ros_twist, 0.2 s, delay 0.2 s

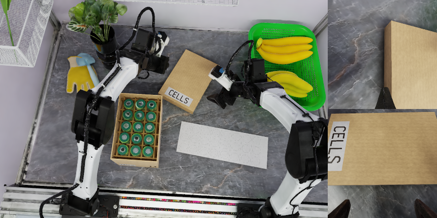R 442 -126 55, 31 63 -72, 89 -46 -2, 88. L 534 69 61, 35 -52 -78, -42 -83 37, 0. Camera 43 53 901, 34 2 -94, 6 -100 0

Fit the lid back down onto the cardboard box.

right_twist: {linear: {x: 0.008, y: 0.010, z: -0.062}, angular: {x: 0.00, y: -0.02, z: 0.00}}
right_gripper: {position: 0.088}
left_twist: {linear: {x: -0.004, y: -0.011, z: -0.055}, angular: {x: -0.14, y: 0.06, z: -0.01}}
left_gripper: {position: 0.000}
